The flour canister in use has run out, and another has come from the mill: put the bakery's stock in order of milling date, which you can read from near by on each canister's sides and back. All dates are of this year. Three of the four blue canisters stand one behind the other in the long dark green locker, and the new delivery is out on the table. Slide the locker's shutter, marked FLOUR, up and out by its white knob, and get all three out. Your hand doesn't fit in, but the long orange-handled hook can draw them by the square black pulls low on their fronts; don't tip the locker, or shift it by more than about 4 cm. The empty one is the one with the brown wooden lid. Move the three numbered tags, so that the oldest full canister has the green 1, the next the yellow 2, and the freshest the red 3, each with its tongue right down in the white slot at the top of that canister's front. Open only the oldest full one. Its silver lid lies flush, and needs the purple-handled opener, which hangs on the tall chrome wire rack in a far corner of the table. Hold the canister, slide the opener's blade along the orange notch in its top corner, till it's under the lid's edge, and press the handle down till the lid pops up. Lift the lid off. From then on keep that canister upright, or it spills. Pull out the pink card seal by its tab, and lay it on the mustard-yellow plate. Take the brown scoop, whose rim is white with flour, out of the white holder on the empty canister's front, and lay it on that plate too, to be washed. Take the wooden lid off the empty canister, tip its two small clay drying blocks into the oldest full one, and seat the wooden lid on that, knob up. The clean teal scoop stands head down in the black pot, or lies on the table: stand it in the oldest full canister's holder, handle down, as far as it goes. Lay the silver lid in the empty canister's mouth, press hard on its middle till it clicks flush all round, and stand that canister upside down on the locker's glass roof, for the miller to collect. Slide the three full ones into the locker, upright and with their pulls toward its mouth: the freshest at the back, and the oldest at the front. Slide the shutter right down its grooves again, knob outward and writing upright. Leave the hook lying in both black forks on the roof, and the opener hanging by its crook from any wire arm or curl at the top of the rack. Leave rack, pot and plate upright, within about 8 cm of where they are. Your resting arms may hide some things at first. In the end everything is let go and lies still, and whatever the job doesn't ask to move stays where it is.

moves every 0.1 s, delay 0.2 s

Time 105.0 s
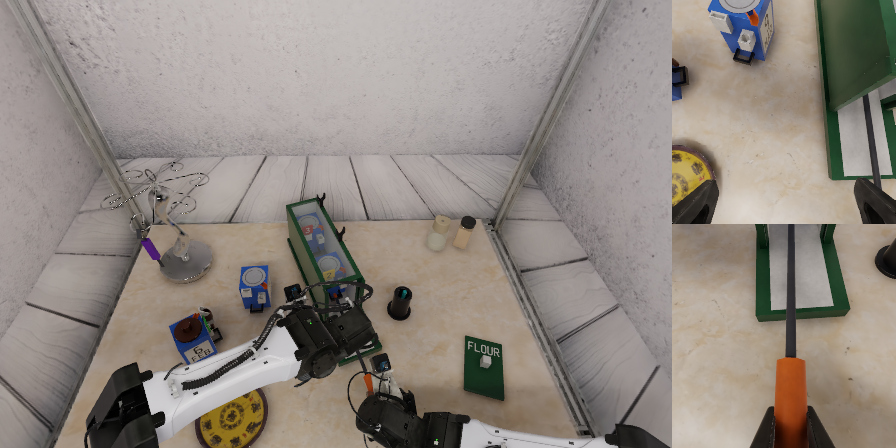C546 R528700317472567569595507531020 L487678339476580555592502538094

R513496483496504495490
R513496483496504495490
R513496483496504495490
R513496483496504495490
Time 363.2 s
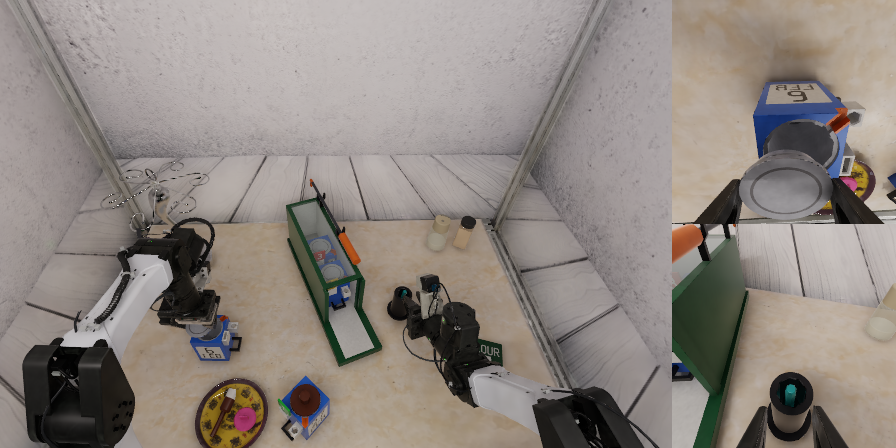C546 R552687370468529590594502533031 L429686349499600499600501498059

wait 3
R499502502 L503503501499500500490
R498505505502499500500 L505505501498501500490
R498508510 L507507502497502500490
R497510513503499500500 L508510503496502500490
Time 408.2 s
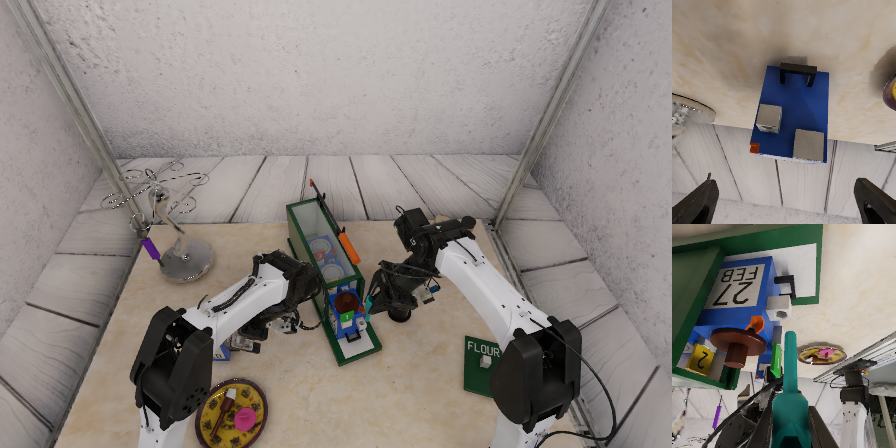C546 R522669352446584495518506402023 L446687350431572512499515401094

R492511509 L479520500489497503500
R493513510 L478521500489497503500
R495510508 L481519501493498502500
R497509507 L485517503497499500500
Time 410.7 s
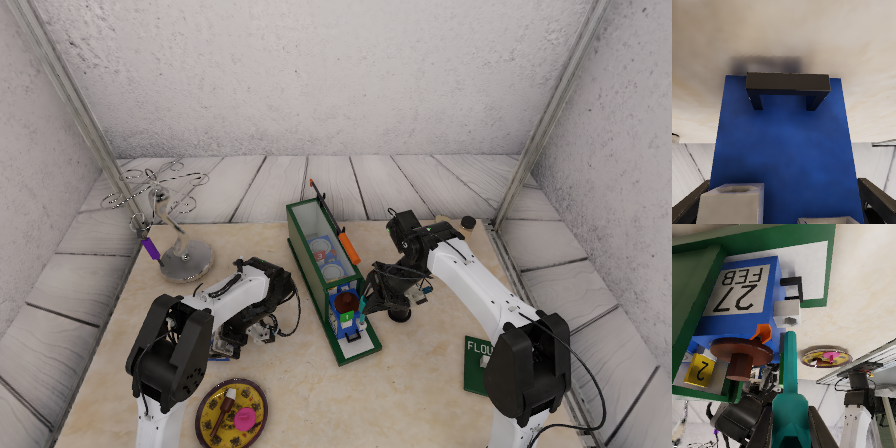C546 R519673354446584495517505402023 L432700350429570498504501400094

R502504501498500500490 L501500500500500500460
R502506501 L501501500500500500460
R501508501497500499490 L501500500500499500460
R500509500496500499490 L501500500500499500460
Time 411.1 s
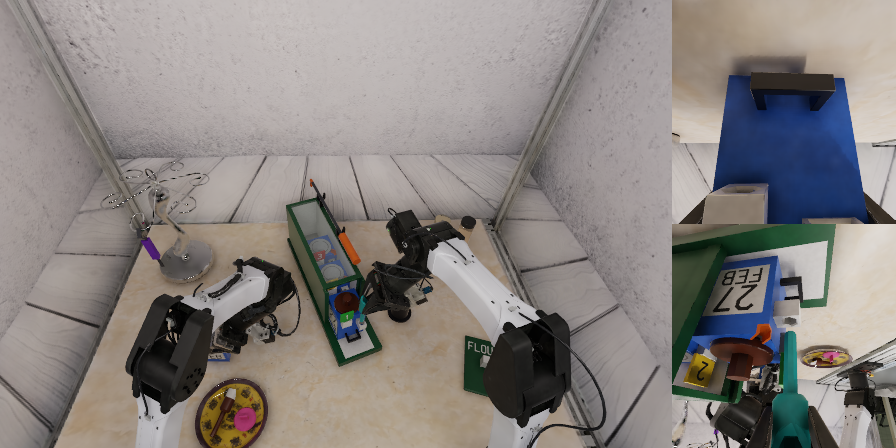C546 R519673354446584495517505402023 L432700350429570498504501400071

R500511500496500499490
R501510501496500499490
R501509501497500499490
R500509500497499499490
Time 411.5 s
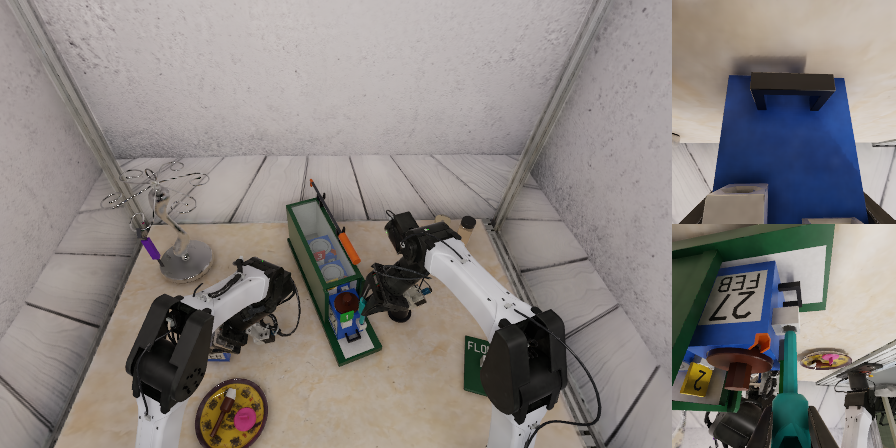C546 R519675354447585493517502402023 L432700350429570498504501400071

R500507500497499499490
R501507500497500499490
R501507500497500499490
R501504499 L499501498
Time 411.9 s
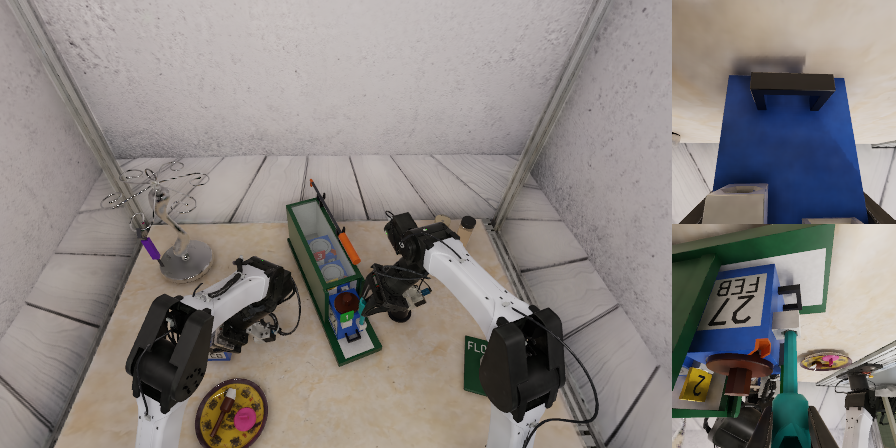C546 R519676354448585492517501401023 L433700350429571498505502400071

R500503499 L499501498
R501503499 L499501498
R500502499 L499501499
L499501499
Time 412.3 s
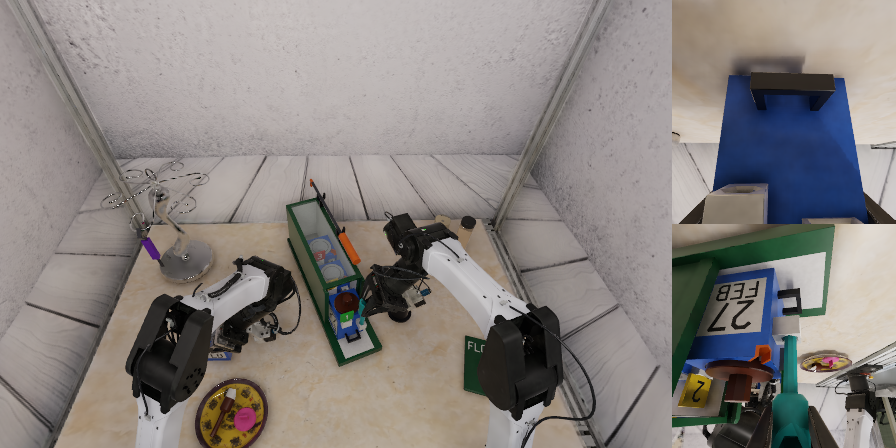C546 R519677355448585491517500401023 L433700350429571498505502400071

hold
R501499499
R501498499
R500498499
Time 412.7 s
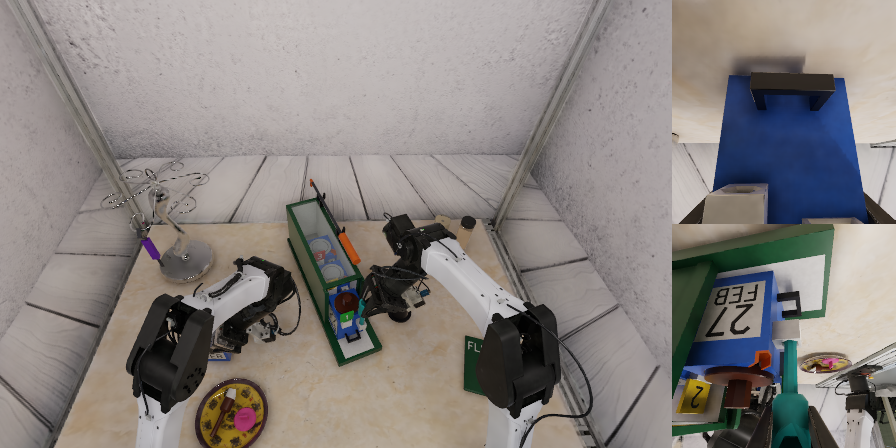C546 R519678355448585491517500401023 L433700350429570497505502400071

R500499498
hold
hold
hold
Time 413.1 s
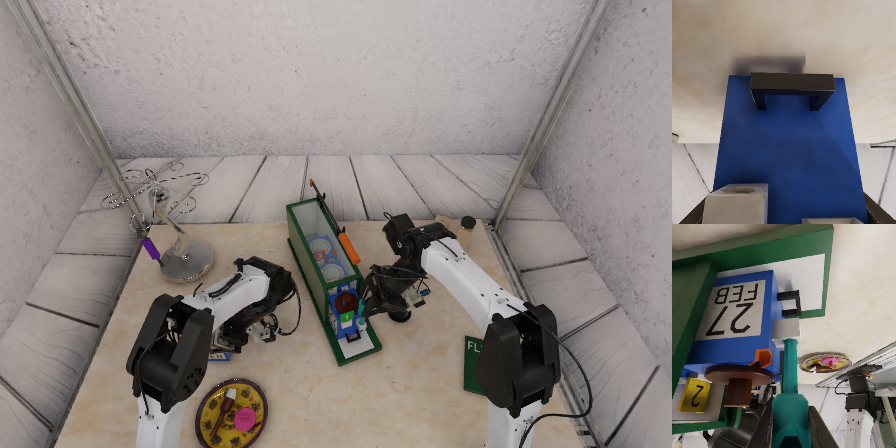C546 R519678355448585490518500402023 L433700350429570497505502400071

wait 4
R500501500502500501490 L498491498499501501490
R500502501505500502490 L497481497498501501490
R500504502507500502490 L496468495498500496490
R499502505509501503490 L495457496498500490490
R499501506509501503490 L498465505504501467490
R499504506507501502490 L501475513509502447490
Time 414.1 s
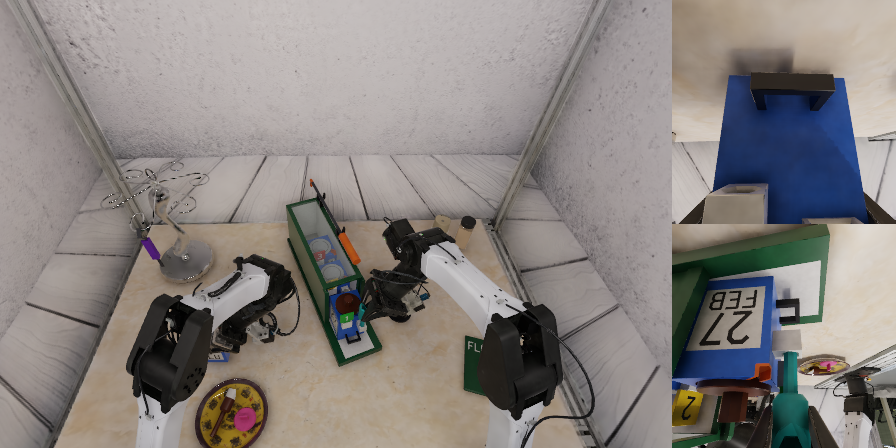C546 R519681353448585491518500402023 L432696349429571495505498400071

R499506506505501501490 L501482515513502436490
R499506506504501501490 L505488517515504432490
R500504506504501501490 L508496516516505433490
R500502505504501500490 L510498516517505434490
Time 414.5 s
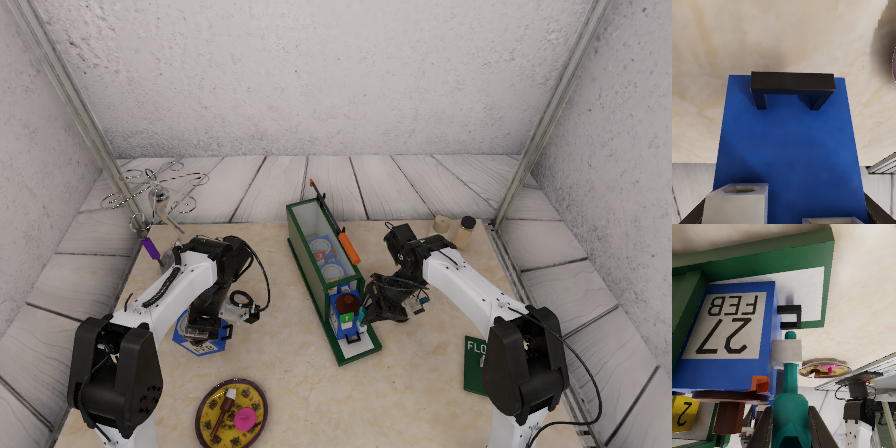C546 R519683353447584492518502402023 L424689348471596498514502401071

R500500504503501500490 L509497519521504434490
R501500503 L507493524526504434490
R501499503 L506490524527502438490
R501499503 L505490522525501442490
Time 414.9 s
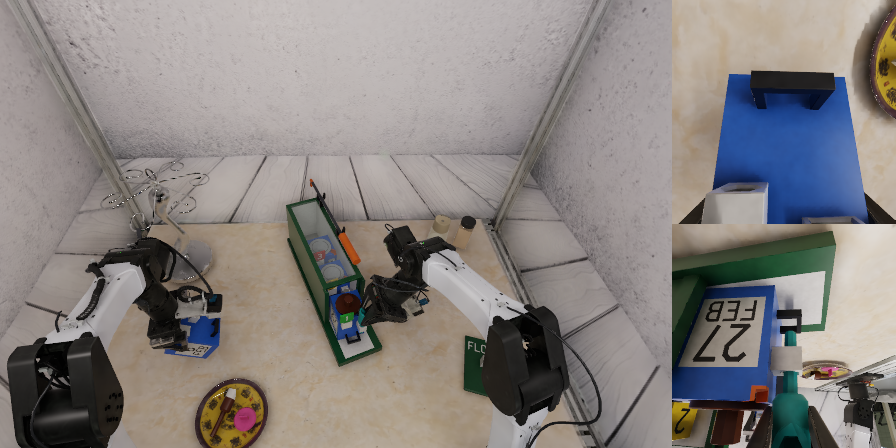C546 R519684353447584492518502402023 L417693347527596507524500403071

R500498503 L506501518519501458490
R501498503 L505508514515500472490
R501498503 L506510513512500485490
R501497503 L504513516512499492490
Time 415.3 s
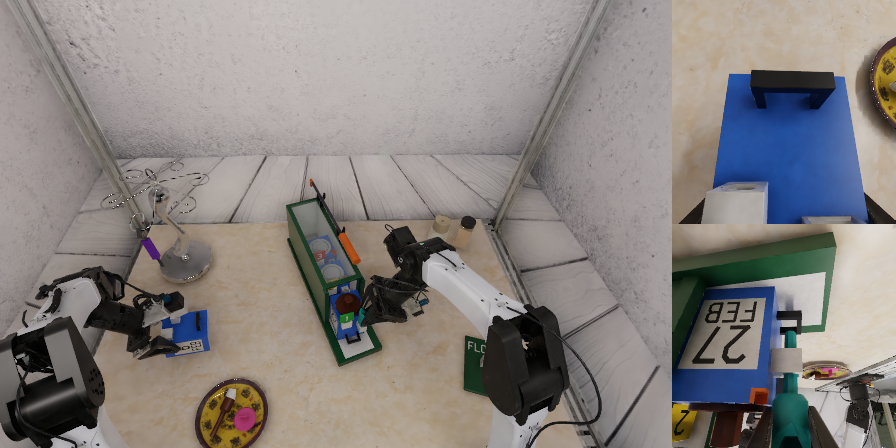C546 R519684353447584492518502402023 L413699348560578518529499404071

R500498503 L505511517511499494490
R500497504 L506508515510499493490
R500497503 L506504514509498493490
R500498503 L506503512508498494490
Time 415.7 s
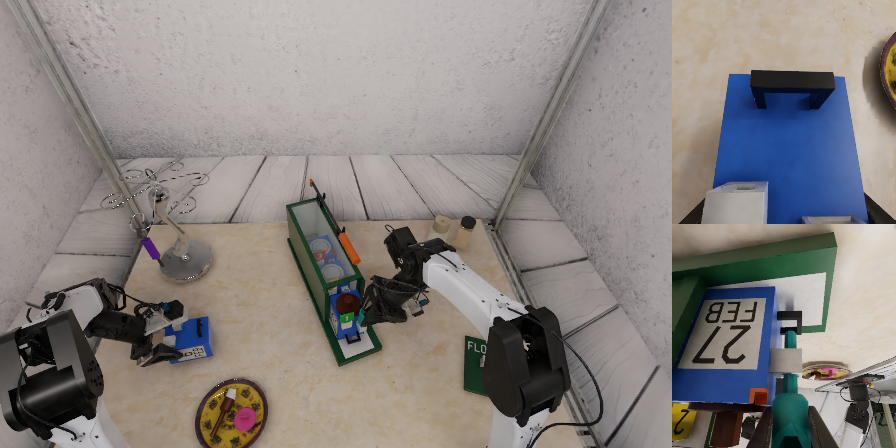C546 R519684353446584493518503402023 L413706348562577518528500404071

R500498503 L505501511508498494490
R500498503 L505501511508499495490
R499498503 L504502509506499495490
R499498503 L503502508505498496490
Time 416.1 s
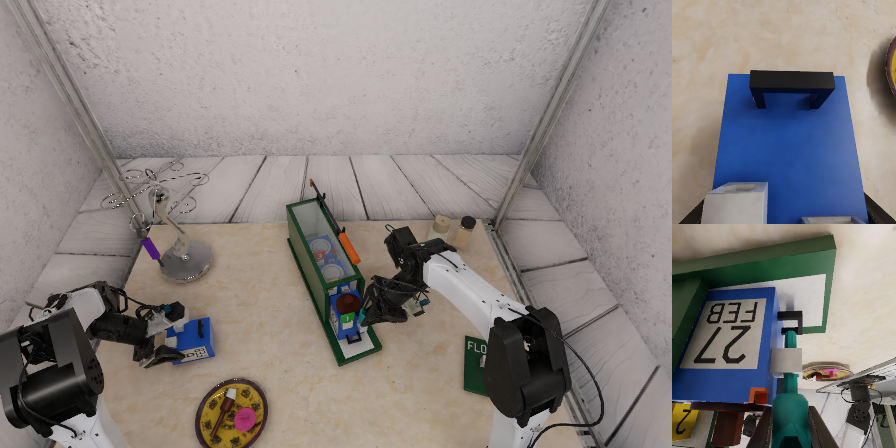C546 R519684353447585494517503402023 L413706348563575519528500404071

R499499502 L503502508505498496490
R499499502 L503502508505499497490
R499499502 L503502508505499497490
R499499502 L503502508505499497490
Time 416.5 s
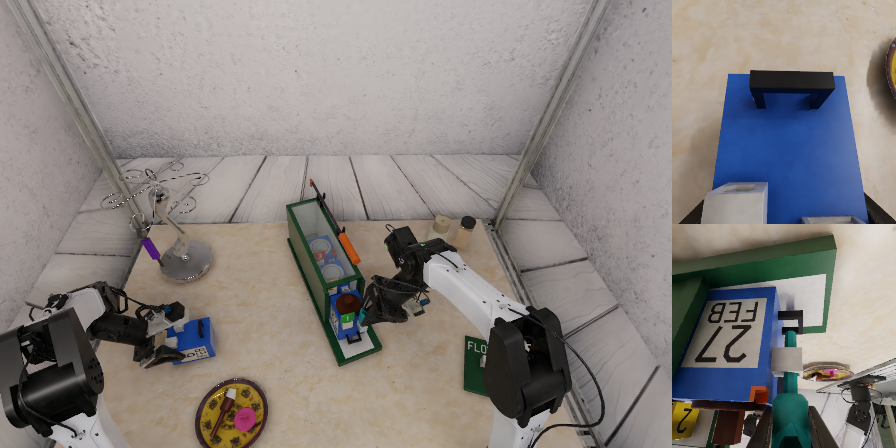C546 R519684353447585494517503401023 L413706348563575519529500404071

R499499502 L502502508505499497490
R499499502 L501501508505499498490
L500499507504499499490
L500499506504500499490
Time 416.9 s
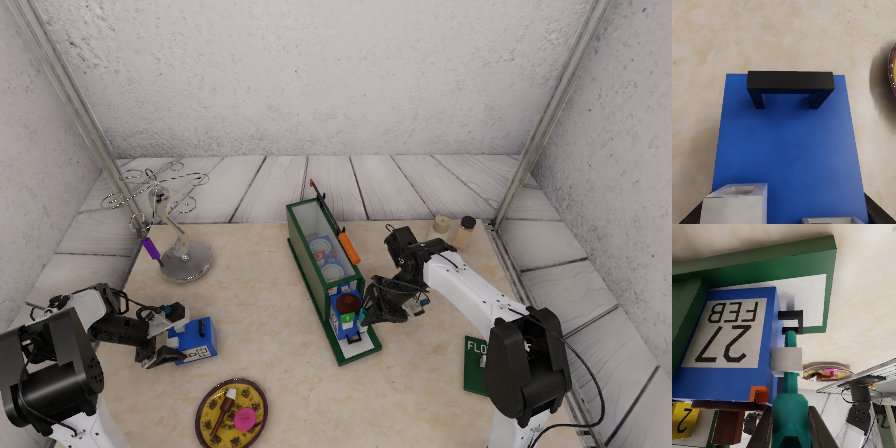C546 R519684353447585494517503401023 L414707348565573520530500404071

L500499506504500499490
L500498506504500500490
L500498505504500500490
L500499504503500500490
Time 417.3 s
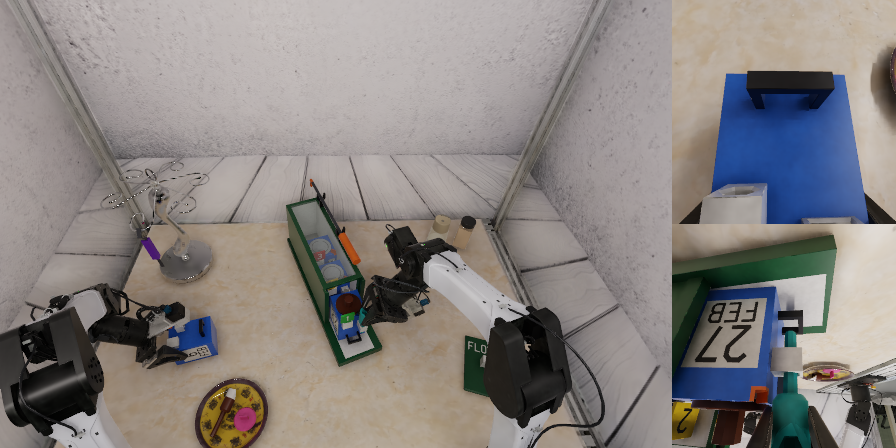C546 R519684353447585494517503401023 L414707349565573521530500405071

L499499504
L499499503
L499499503
L499499502
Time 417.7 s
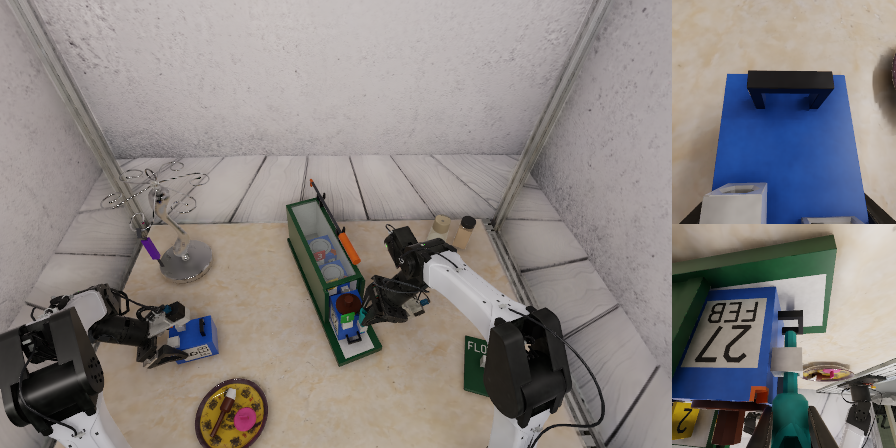C546 R519684353447585494517504401023 L414707349566572522531501405071

L499499502
L499499502
hold
hold
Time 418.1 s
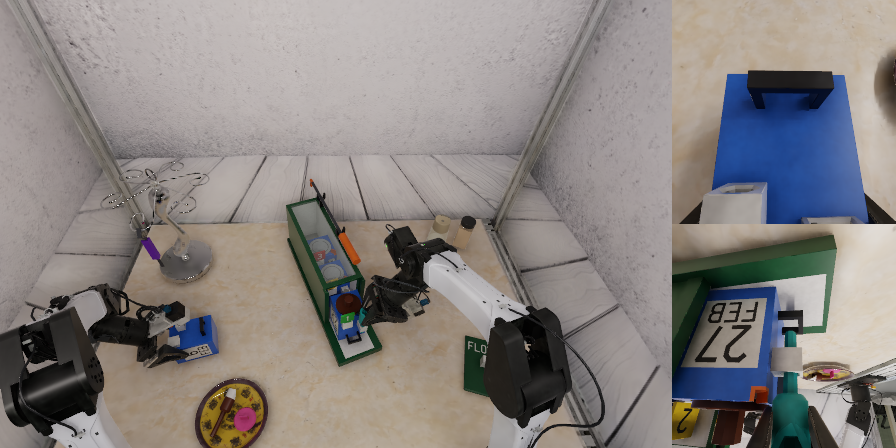C546 R519684353447585494517504402023 L414707350566572522531502405071

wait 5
R500500500500500500514 L499499500501501501524
R500500500500500500510 L499499500501501501524
R500500500500500500509 L499499500500500500522
R501502495 L502498493495499498500
R502503494497500499500 L504497491494499498500
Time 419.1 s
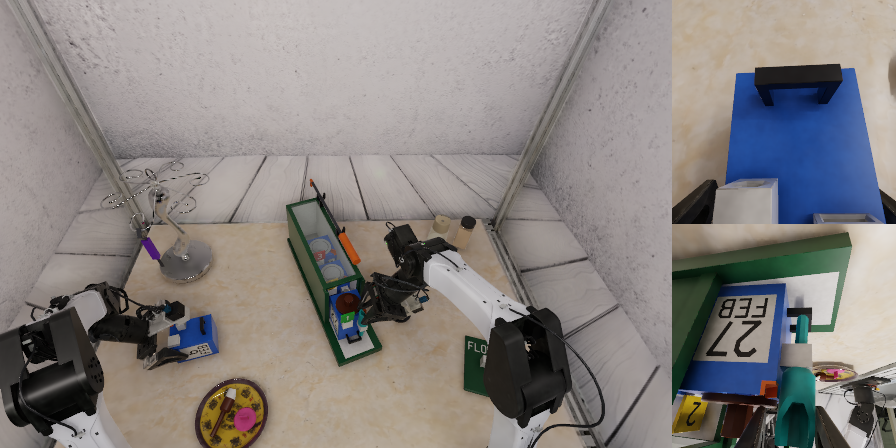C546 R519683355446584497517507402033 L413708352564573526529509405094

R502503495497500499500 L504497492494499498500
R503501495 L503498494493498505500
R504499495 L502499496492497512500
R508494492496499499500 L499498499489495526500
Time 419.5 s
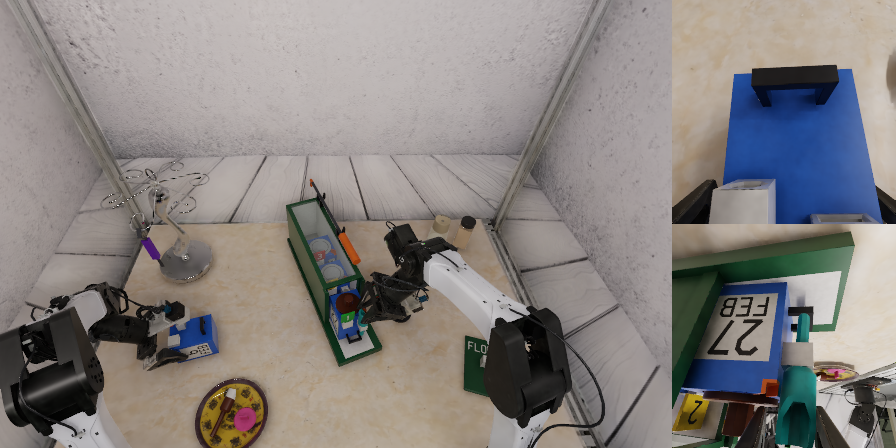C546 R519683355446584497517507402033 L414708351564573524530505405094

R512489491495498499500 L498496501487493538500
R512486495497499500500 L497495500486491549500
R510487499499499500500 L492495499485489556500
R506493498 L490497501487489558500
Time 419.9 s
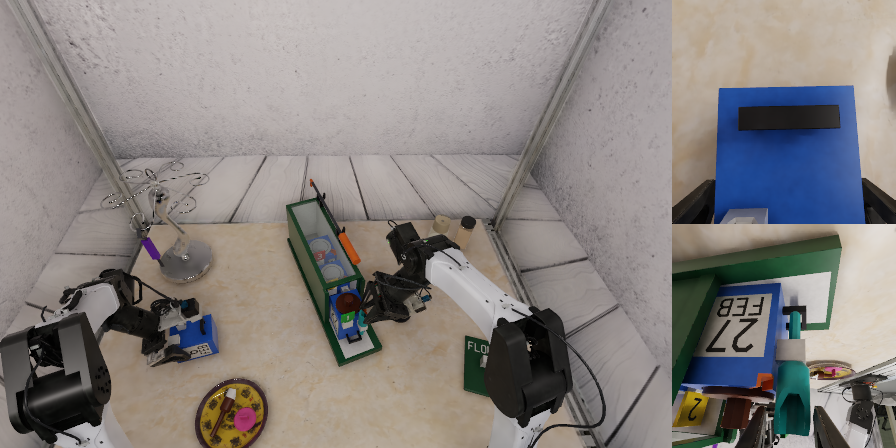C546 R521681355447585496516505401033 L417706351541590514528502404094

R503496496 L488497503489489559500
R502499496 L486497501490489555500
R502500496 L485500498490489551500
R502500496 L494507499492494533500
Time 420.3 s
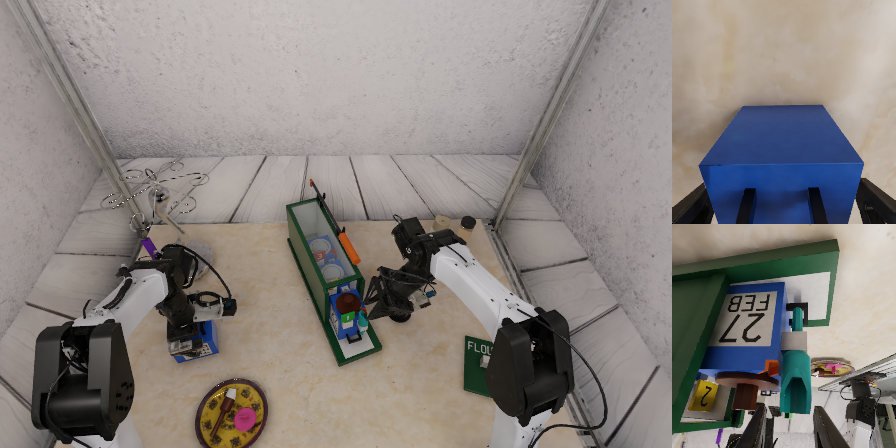C546 R522679355447585496516506402033 L422704352490599501528504404094

R502499497 L506510502494500516500
R501499497 L505506503497501507500
R500499498 L502503504499500504500
L498502502500499504500
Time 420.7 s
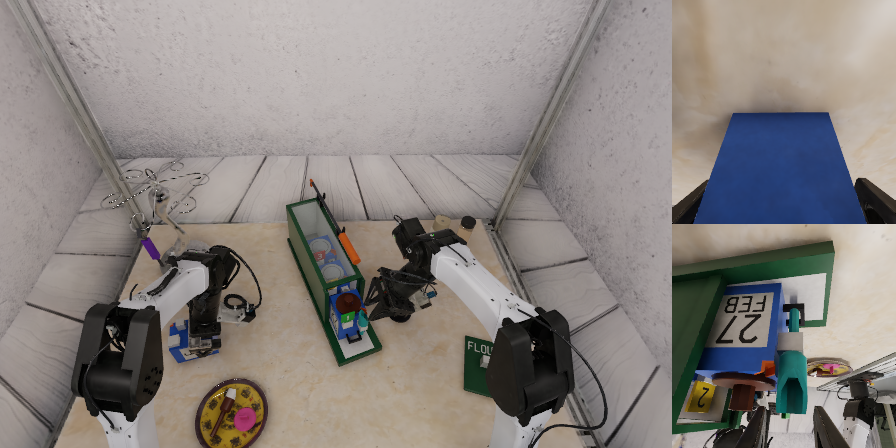C546 R523679355447585495517505402033 L424706352469595492528501404094

L497503501500499504500
L497503501500499504500
L497503501500499503500
L498503501
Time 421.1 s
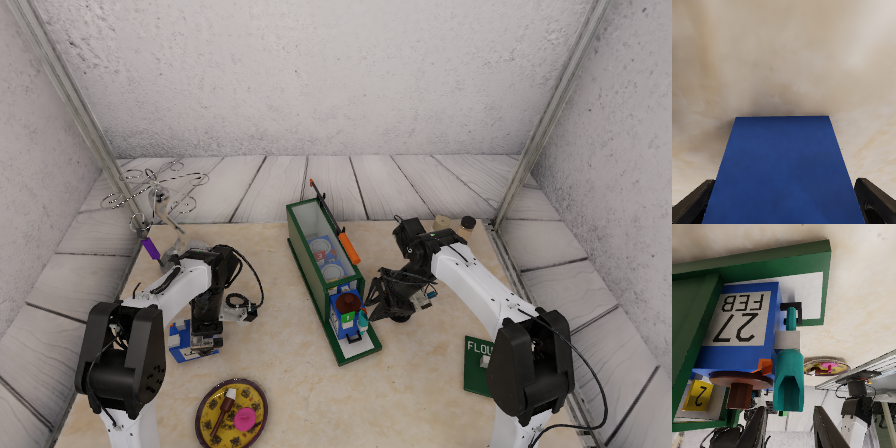C546 R523679354447585494518504402033 L424706353468594492528502404094

L499502501
hold
hold
hold
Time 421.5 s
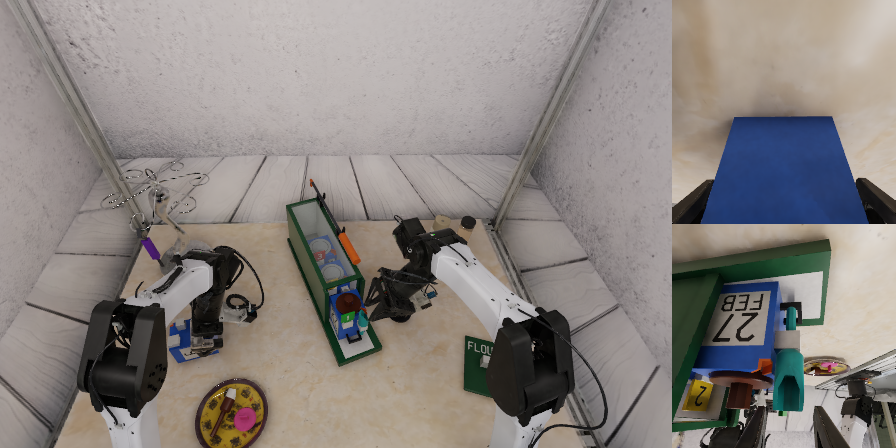C546 R523679354447585494518504402033 L424707352466594491529502404094

hold
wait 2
R505493498 L500500501500500500460
R511486496498499500500 L500500501500500500460
R516480494506498494467 L500501500500500500460
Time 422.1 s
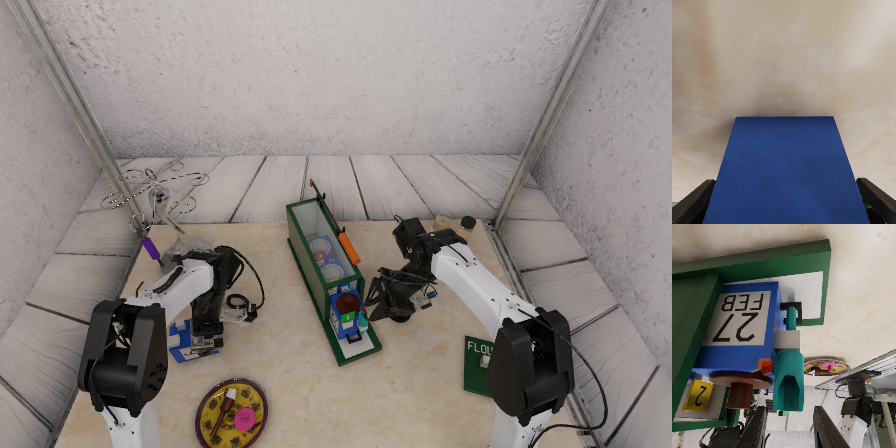C546 R523678354447585494518504402033 L424707353466594492529502404075

R519477492515496489467 L500501500500500500460
R516480492525497484486 L500501500500500500460
R513482495533499482500 L500501500500500500460
R504489500537502485500
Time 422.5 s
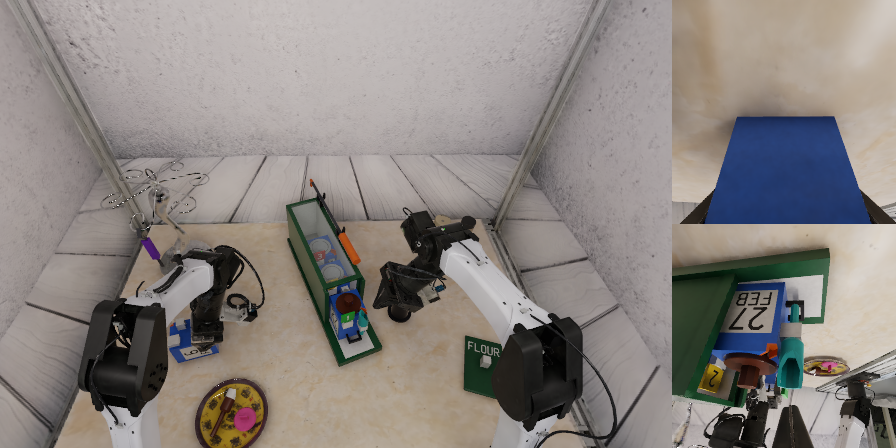C546 R528671353451587503519514403000 L424707353466594492529502404070

R498493508539505489500
R496496512540509492500
R496494514541511494500
R497494512541512495500
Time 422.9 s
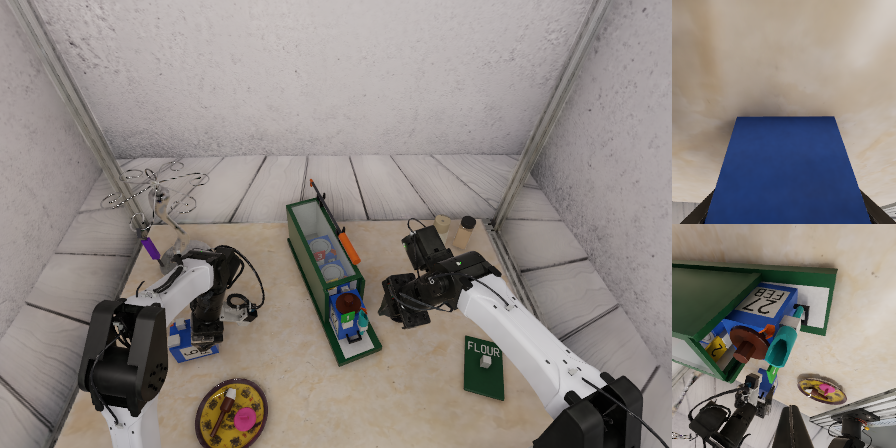C546 R527669346459586531524543413000 L424707353466594492529502404070

R498492512542513495500
R497496513543515499500 L500498500
R495499514544516502500 L500496499
R493509513539516507500 L499485497499500500490
